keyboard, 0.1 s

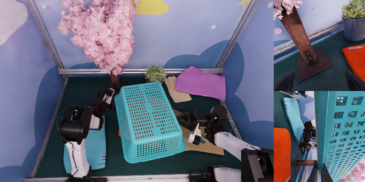R 196 647 358, -100 0 0, 0 -100 2, 8. L -139 779 607, 38 15 91, 88 23 -41, 91. Camera 885, 1 77 64, 100 -2 0

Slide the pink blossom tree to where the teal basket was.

R> x8 L> d1 f3 w9 k1 q1 l1 x1
